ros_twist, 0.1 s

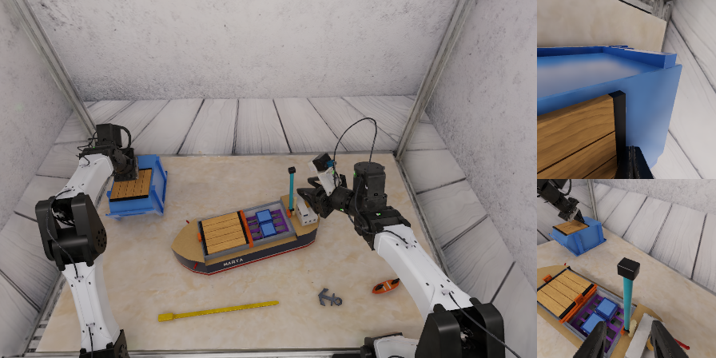R 368 -155 261, 66 67 -35, 72 -69 2, 43. L 575 394 127, 60 9 -79, 79 10 61, 0. Camera -136 -49 865, 66 -1 -75, -2 -100 -1

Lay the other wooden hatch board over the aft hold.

right_twist: {linear: {x: 0.000, y: 0.000, z: 0.000}, angular: {x: 0.00, y: 0.00, z: 0.00}}
right_gripper: {position: 0.043}
left_twist: {linear: {x: -0.016, y: -0.003, z: 0.002}, angular: {x: 0.00, y: 0.00, z: 0.00}}
left_gripper: {position: 0.000}
